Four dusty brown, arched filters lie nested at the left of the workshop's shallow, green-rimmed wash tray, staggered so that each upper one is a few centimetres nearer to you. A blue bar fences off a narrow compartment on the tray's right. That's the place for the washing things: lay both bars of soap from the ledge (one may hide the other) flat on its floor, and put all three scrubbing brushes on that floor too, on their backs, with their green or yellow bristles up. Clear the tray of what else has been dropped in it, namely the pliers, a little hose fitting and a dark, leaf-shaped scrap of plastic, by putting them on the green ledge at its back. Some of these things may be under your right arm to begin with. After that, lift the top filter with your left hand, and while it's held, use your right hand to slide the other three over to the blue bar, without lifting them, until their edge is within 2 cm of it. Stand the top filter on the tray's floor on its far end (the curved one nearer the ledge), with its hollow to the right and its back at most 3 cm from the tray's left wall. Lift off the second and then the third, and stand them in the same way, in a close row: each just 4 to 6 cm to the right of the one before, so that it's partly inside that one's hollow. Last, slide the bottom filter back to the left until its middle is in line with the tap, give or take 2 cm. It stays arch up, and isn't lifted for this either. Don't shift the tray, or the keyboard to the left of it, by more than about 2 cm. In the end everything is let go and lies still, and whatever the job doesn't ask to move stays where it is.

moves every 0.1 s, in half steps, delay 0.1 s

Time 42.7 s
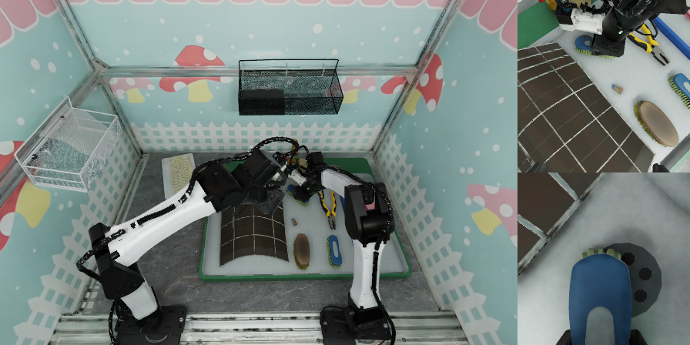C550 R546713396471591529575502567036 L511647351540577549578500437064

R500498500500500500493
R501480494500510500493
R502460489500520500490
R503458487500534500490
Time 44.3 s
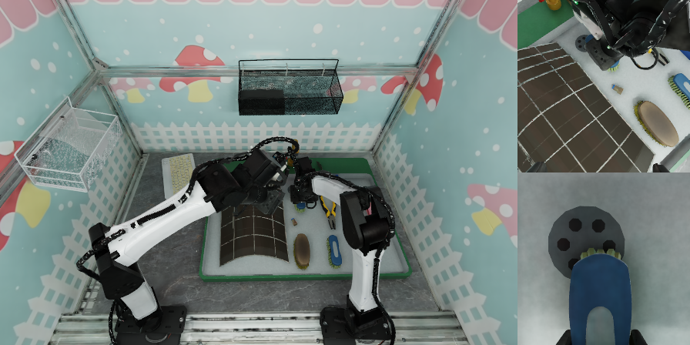C550 R546712390498593537600502501036 L511647351540577549578500437064

R515486503510538500490
R513492503508528500490
R513498503508524498490
R511504504508520498490
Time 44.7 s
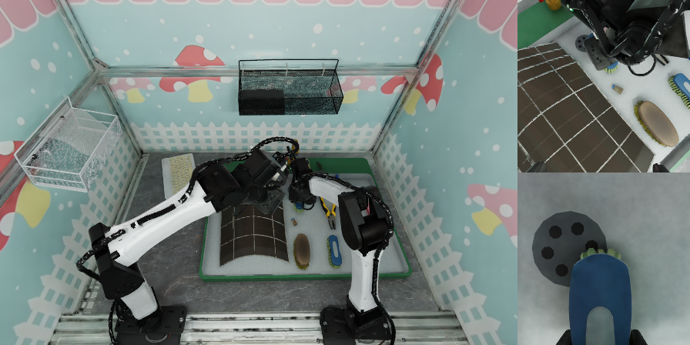C550 R546712390503592538599503485036 L511647351540577549578500437064

R511506502507516496490
R509504504505512497490
R509502504505510497490
R508500507505508497490
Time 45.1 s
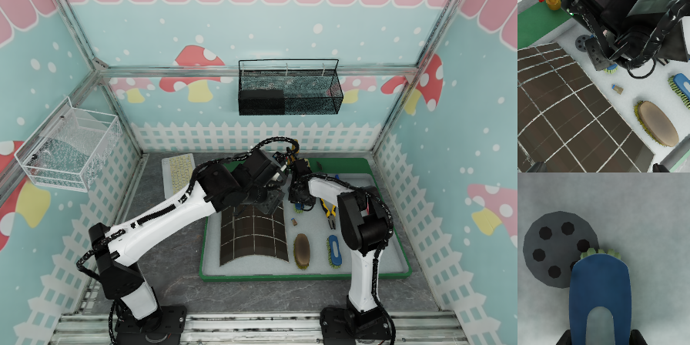C550 R547713390505592538598503480036 L511647351540577549578500437064

R508500507505506497490
R508500507505506497490
R508500507505506497490
R505502503503504497490
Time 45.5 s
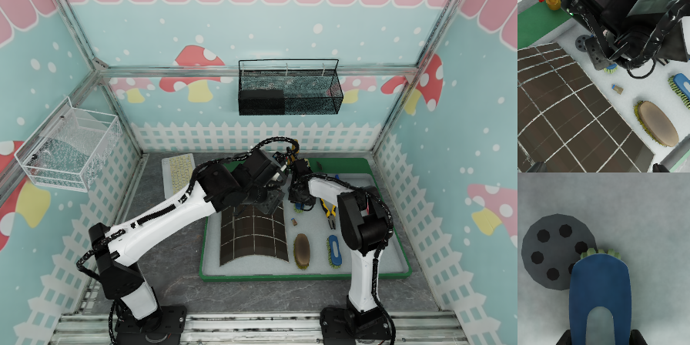C550 R547713390506592539598503479036 L511647351540577549578500437064

R504502501
hold
hold
hold
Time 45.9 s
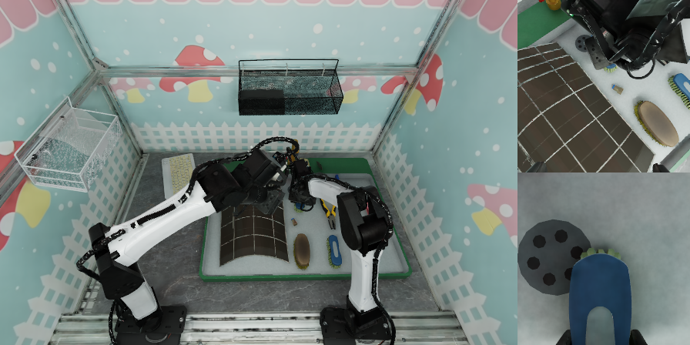C550 R548713390508591540597502477036 L511647351540577549578500437064

hold
R500500500500500500515
R500500500500500500515
R500500500500500500511
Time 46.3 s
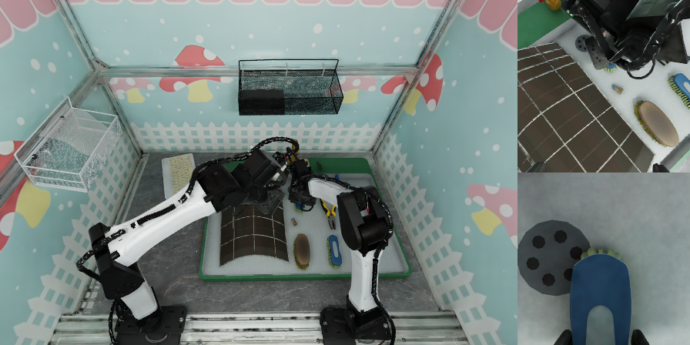C550 R548713390508591541597502477043 L511647351540577549578500437064

hold
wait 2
R499456496
R501410494
R509394512512494499500
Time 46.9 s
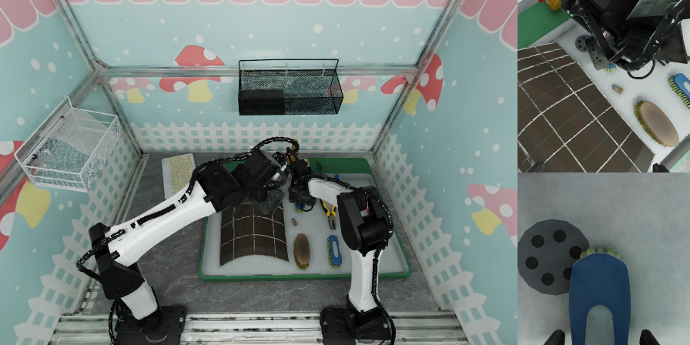C550 R548713389509592538597500477049 L511647351540577549578500437064

R515380540527488500500
R528396563539480500500
R536416582546476496500
R542432589548474496500
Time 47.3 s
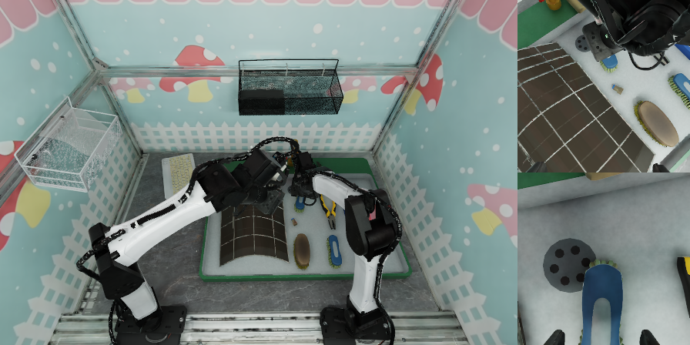C550 R550701396506587549599502483049 L511647351540577549578500437064

R534440581546474496500
R518436574545474498500
R503438559537478500500
R501440551533480501500
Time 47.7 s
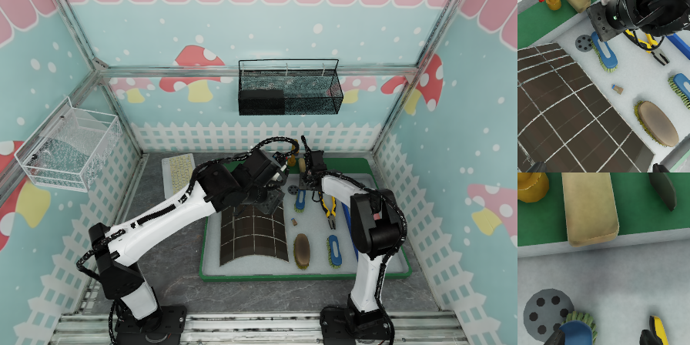C550 R556700403505579561600501490049 L511647351540577549578500437064

R502444547529482502500
R507450541527484502500
R508454537525486503500
R505458532523486501500
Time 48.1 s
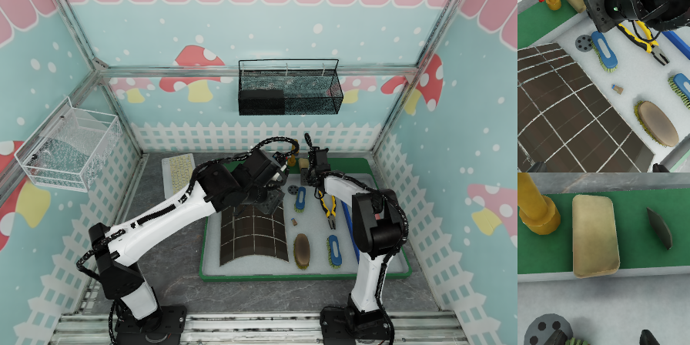C550 R558697409502572569600501496049 L511647351540577549578500437064

R502460530521486502500
R502462530519486502500
R504464530519488502500
R503470524515490503500
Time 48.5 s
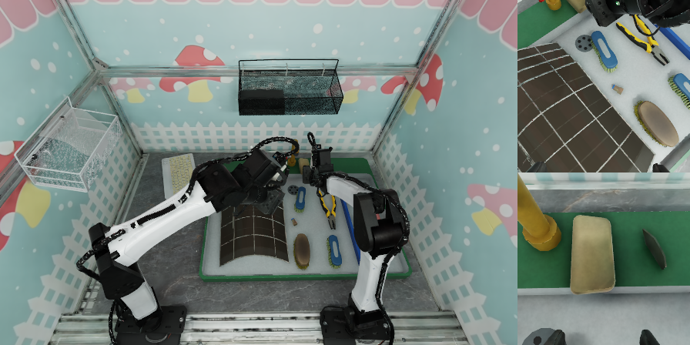C550 R559695412500568573600501500049 L511647351540577549578500437064

R500474518513490501500
R497480513509492502500
R496482511509492502500
R498484509507494503500
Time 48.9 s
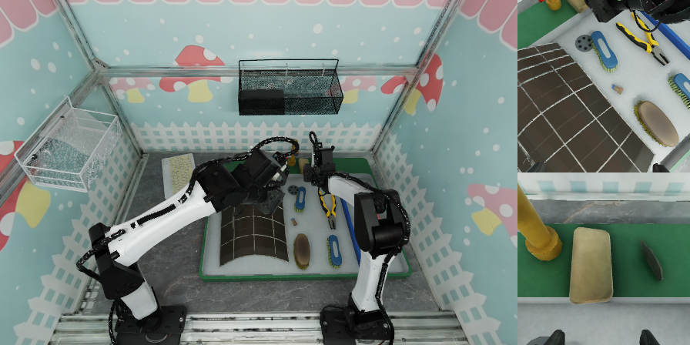C550 R559694413498566575600501501049 L511647351540577549578500437064

R498484509507494503500
R499486506506496501500
R499488504
R498490502
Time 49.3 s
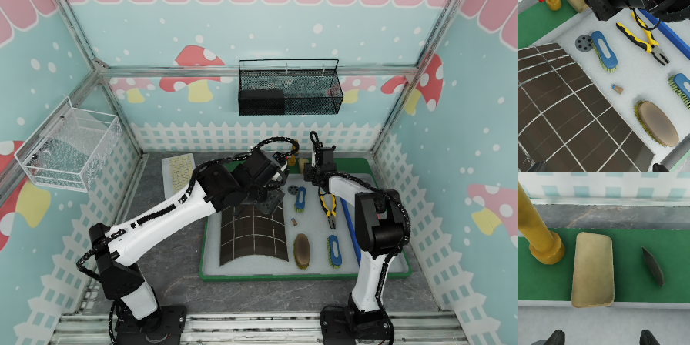C550 R559693414497565576600501503049 L511647351540577549578500437064

R498492502
R500492500
R500494500
R500494500
R500494500
R500494500
R500494500
R502494500
R500494500
R500494500
R500494500
R500494500
R494516520500500502515
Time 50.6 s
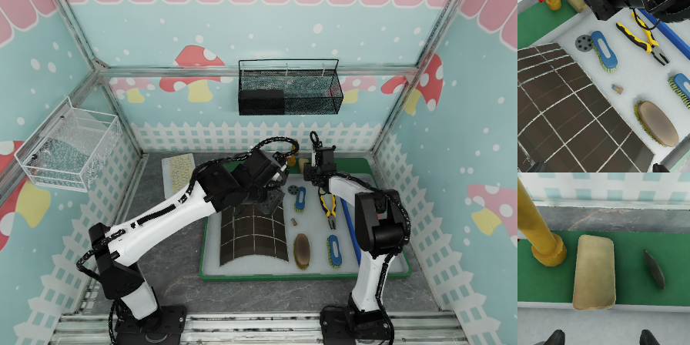C550 R559693414496564577600501504049 L511647351540577549578500437064

R488538539500500502515
R486554556500500502508
R487558552
R487562544
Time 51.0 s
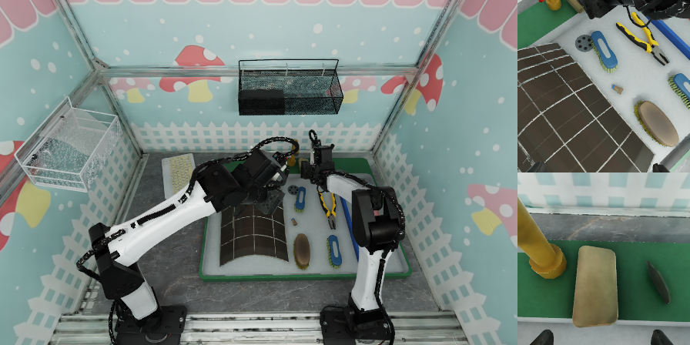C550 R558697420496563577600501504063 L511647351540577549578500437064

R488550539
R487540546
R490540539
R490542531
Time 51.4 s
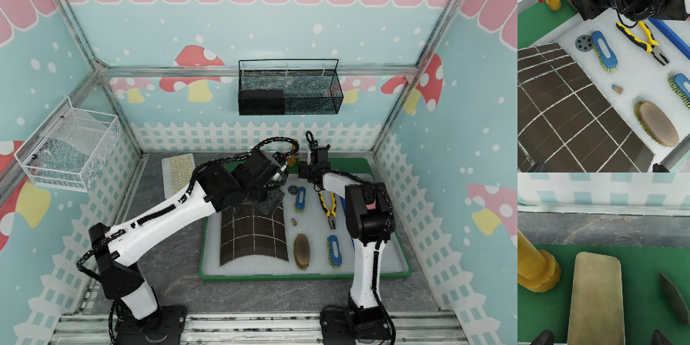C550 R557700424496563577600501504063 L511647351540577549578500437064

R491542526
R491538524
R493538524
R493538522
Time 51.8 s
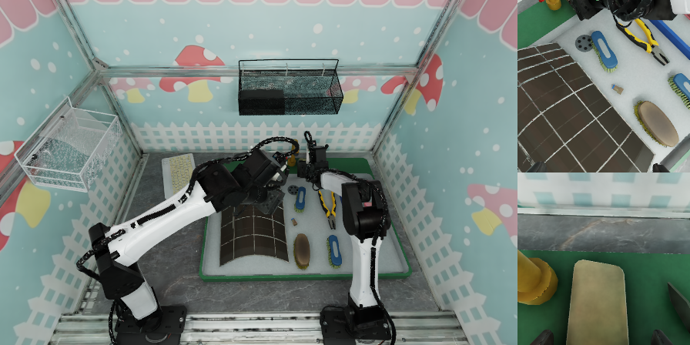C550 R557703427496563578600501504063 L511647351540577549578500437064

R493540522
R492538518
R493534514
R494528510
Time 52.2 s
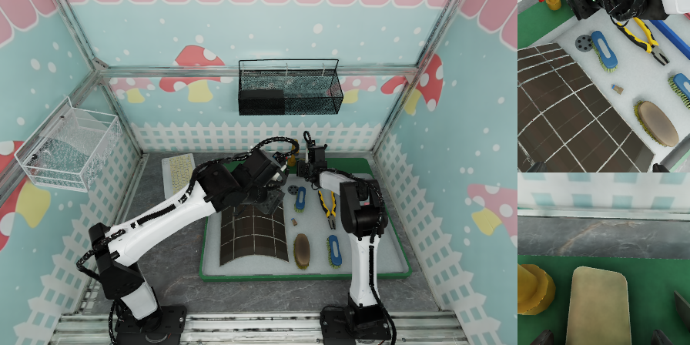C550 R557705429496563578600501504063 L511647351540577549578500437064

R494526510
R494528510
R494528510
R497526507
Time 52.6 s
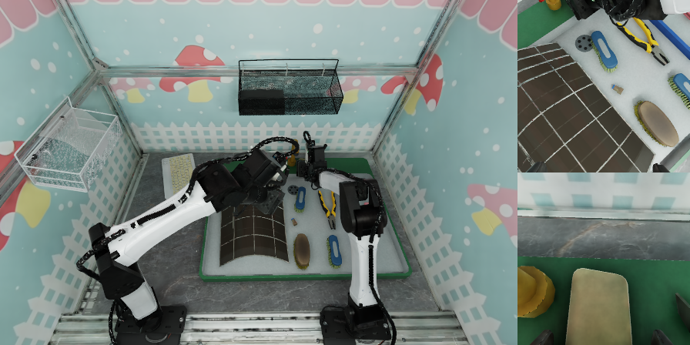C550 R556705430496563578600501504063 L511647351540577549578500437064

R498518502
R498506502
R498496502
hold
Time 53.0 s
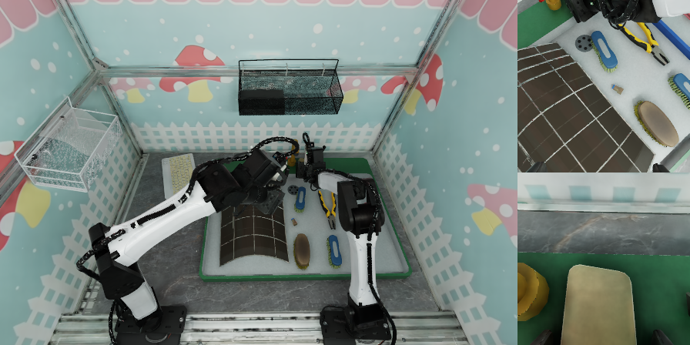C550 R556708430496564577600502504063 L511647351540577549578500437064

hold
hold
R500502498500500500493
R500502498500500500493
R500502498500500500486
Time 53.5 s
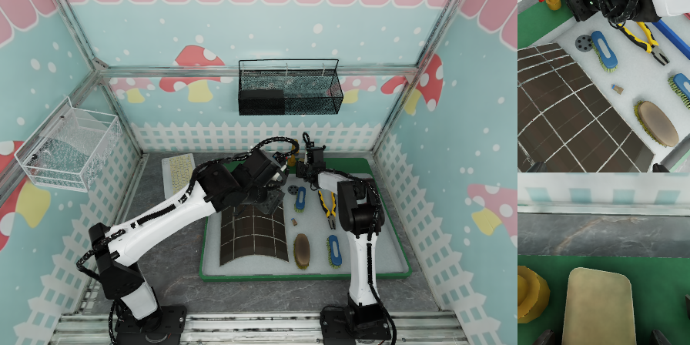C550 R556708430496564577600502504059 L511647351540577549578500437064

R500502498500500500486
R502502498500500498486
R502502498500500498486
R502502498500500498486
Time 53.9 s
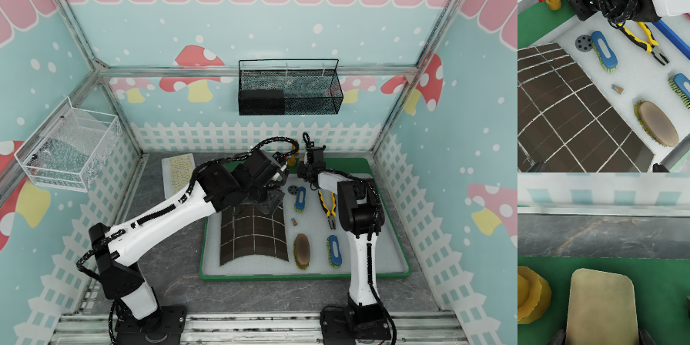C550 R556708430496563577600502504045 L511647351540577549578500437064

R502504498500500498486
R502502498500500498493
R502504498500500498493
R509482476500500498493
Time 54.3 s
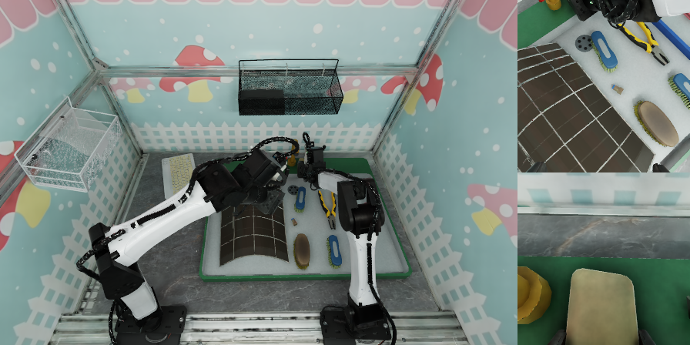C550 R556708430496563577600502504045 L511647351540577549578500437064

R515462456
R514458452
R530448449
R545438451
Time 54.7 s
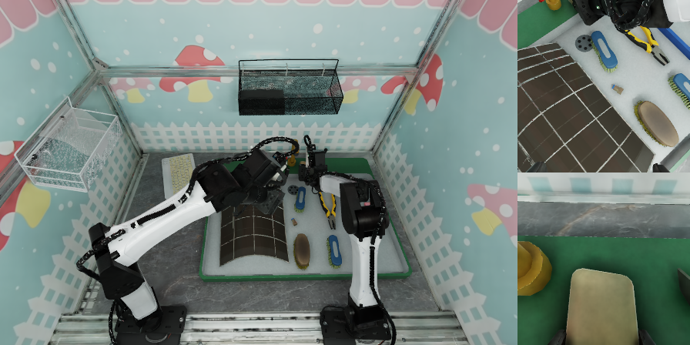C550 R557707425496565576600502504045 L511647351540577549578500437064

R558430448
R572426456506498501490 L515520511502494500500
R574422465511498502490 L529542522504488499500
R571424470511494502490 L544562531505482497500
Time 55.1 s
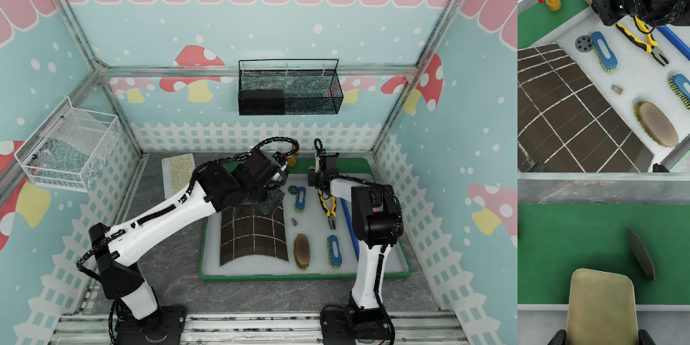C550 R567705416498568574600501501045 L512647351541577550578499437064

R573436476511494502490 L550576540508478498500
R574448484511492502490 L551574544509476496500
R577456487510492500490 L549564549511474494500
R548458494510492500490 L535538539510478492500
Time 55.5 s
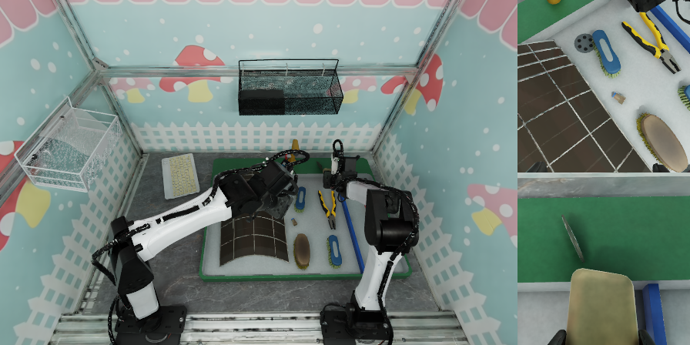C550 R583703410499568573600502499045 L519660356536576554583501444064

R547456498512490499490 L535538537511478494500
R551454501515490501490 L537544537511478494500
R566458500515490501490 L541558540511476495500
R556458502514492499490 L532552534509480496500
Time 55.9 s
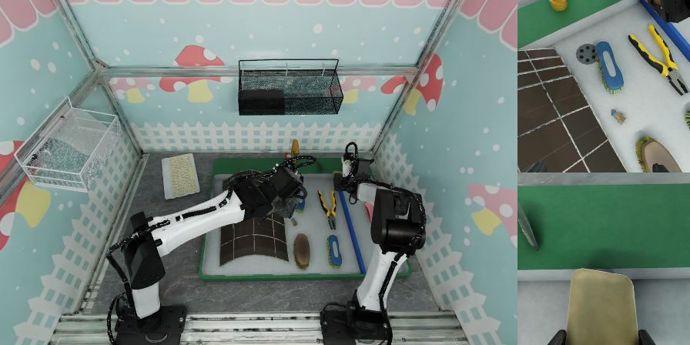C550 R592704409499568573600502500045 L524665360534573559587500450064

R560464503514492499490 L532552534509478496500
R558468504512490499490 L532548536511478495500
R567472506512490499490 L541556540511476495500
R551474509512490499490 L534544534509480496500
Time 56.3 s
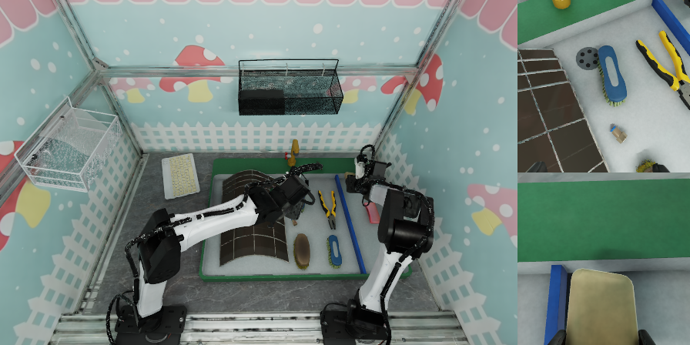C550 R604704407499568574600502499045 L529675364529572563591500457064

R548490512510492498490 L537538537511478494500
R534498517512490499490 L540532541514476491500
R533502521512490499490 L546534543514476491500
R522490524514490499490 L533532532511480494500
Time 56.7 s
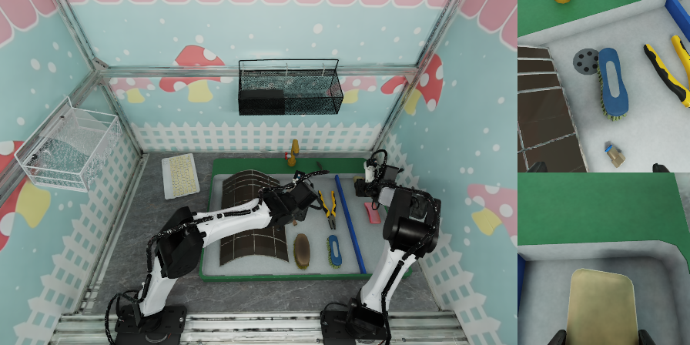C550 R612708404500569573600503498045 L535684369525570567594500465064

R520488524516492497490 L524530525509482496500
R510484528518492496490 L520520524511482495500
R504488530516492497490 L522514526511484495500
R501494524514492499490 L521518522509486496500
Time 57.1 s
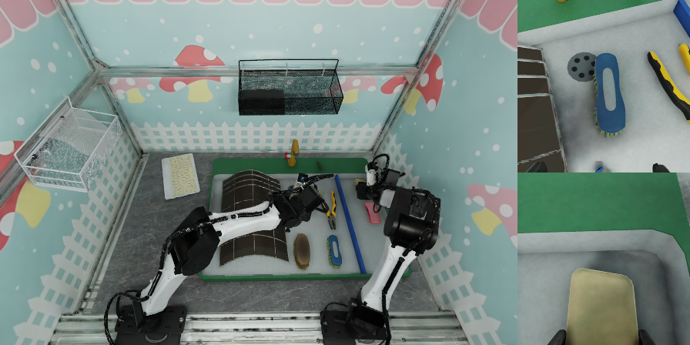C550 R615712405499568573600502498045 L539689372521568570596500471064

R502496520512492499490 L516520519508486498500
R502492518512492499490 L512518516508488498500
R501492516512494499490 L511516514508488498500
R501496512508494500490 L509514512506490501500
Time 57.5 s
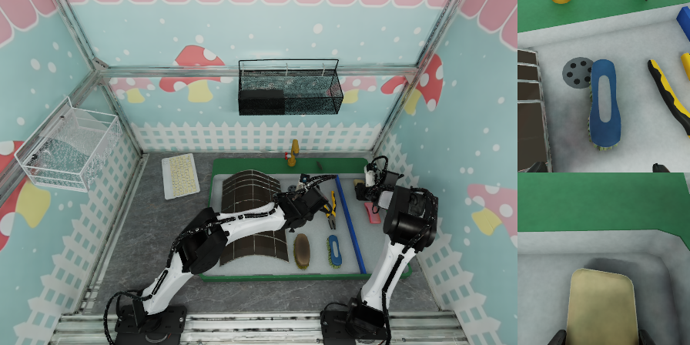C550 R615715406499567575600502500045 L541692374520567572597499475064

R500500510508494500490 L511514514506490501500
R499502506506494501490 L509514512506490501500
R499502504504494501490 L504514507505492503500
L499512504505494503500
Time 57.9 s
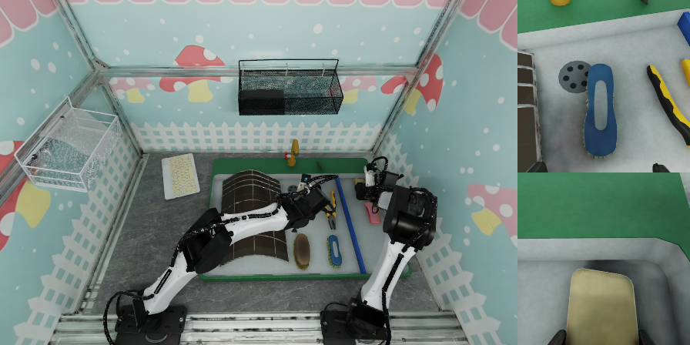C550 R616715407499565576600501500045 L543694376519566573597498477064

L498508502505494503500
L498506502505494503500
L498508502505494503500
L498506502505494503500
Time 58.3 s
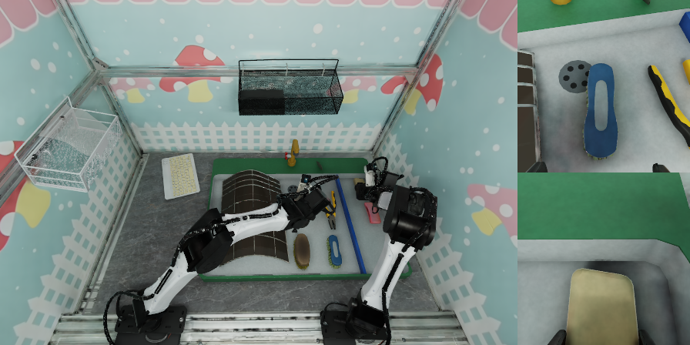C550 R616715408499564577600501501045 L543694376518565574598498478064

L498508502
L498504502
hold
hold
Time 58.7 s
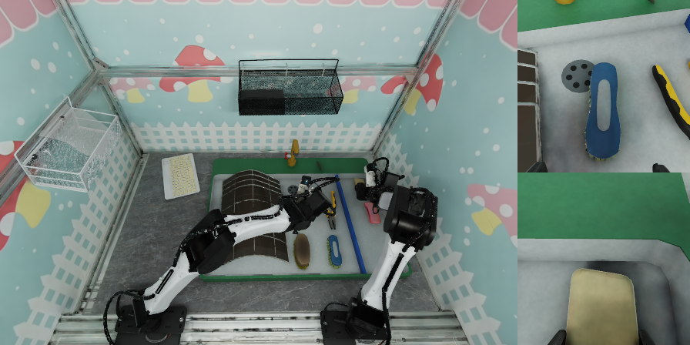C550 R616715407497564577600502502045 L543695376516564575598500480064

hold
hold
hold
hold
R500500500500502500514
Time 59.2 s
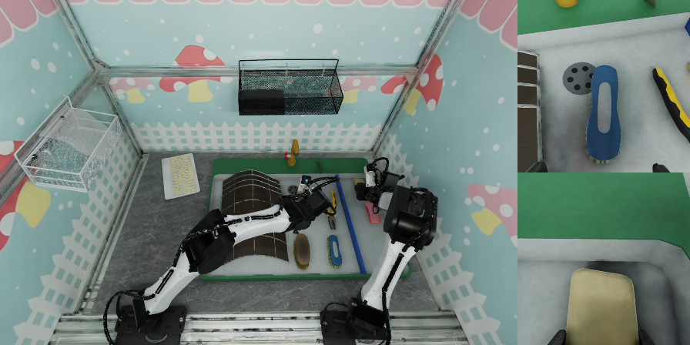C550 R616715408497564577600502503045 L543695376515564575598499480064

R500500500500502500513
R500500500500502500509
hold
hold
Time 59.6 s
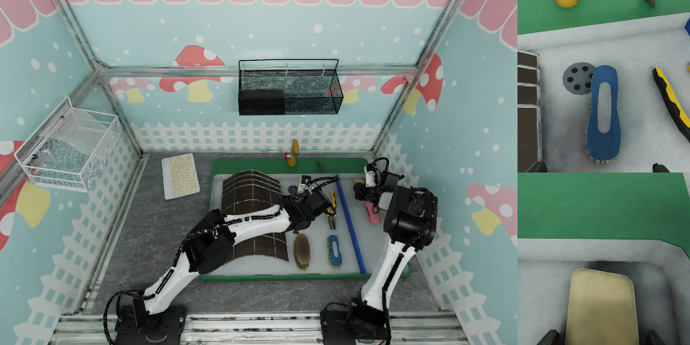C550 R616715408497564577600502503056 L543695376515564575598499480064

hold
R500470498 L506514519
R502440498 L511526541
R502412498 L515538558
R500382498 L512546565
R500362500 L511546567
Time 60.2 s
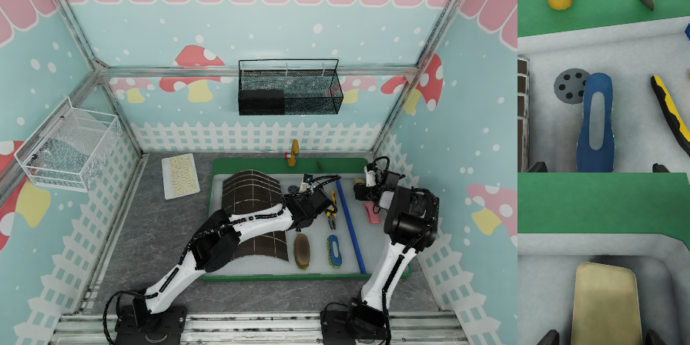C550 R615711406496565576600503502056 L546699383515563576598499482064

R497368497 L513538561
R498404492 L510526539
R495426487 L508526527496506501500
R492440483 L506526519497506503500
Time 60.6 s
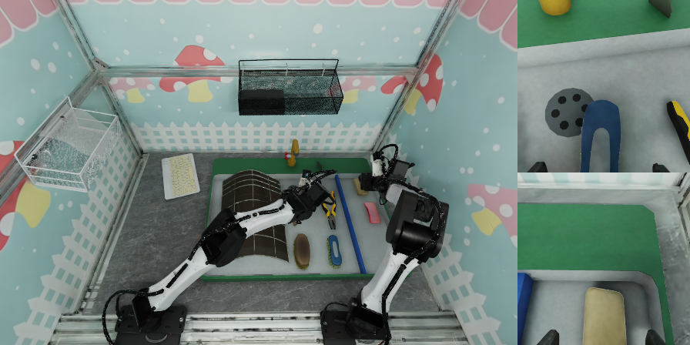C550 R615697406497563578600502502056 L547704391514563576598498483064

R490438484 L507528521
R494428489 L502530520
R494428493 L500528518
R497434495 L499522516
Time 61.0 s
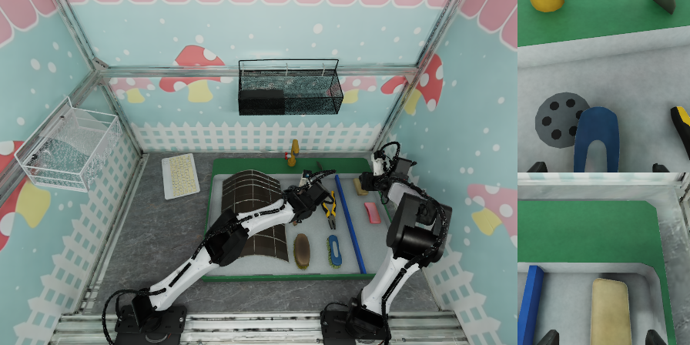C550 R614693404496565576600503502056 L548708393515563576598499482064

R497440497 L501516514
R497442497 L501514512
R495440497 L501516514
R497438497 L501516514
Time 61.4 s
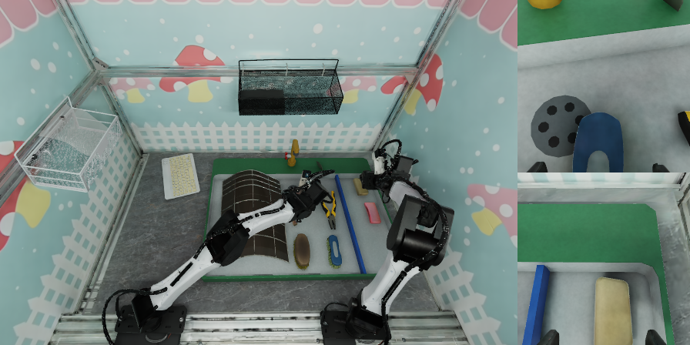C550 R613690402496566575600503502056 L549710395515563576598499482064

R498440500505502497500 L500516510
R500446502505502497500 L497514507
R501452504505502497500 L499510504
R500456502505502497500 L499506504
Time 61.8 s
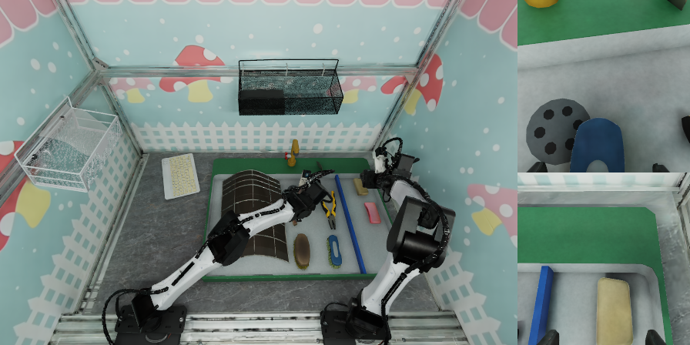C550 R612688402496566575600503502056 L549711396515563576598499482064

R500456502505502497500 L499506504
R501458504505502497500 L499508504
R500470502 L497508503
R500490500 L498506502
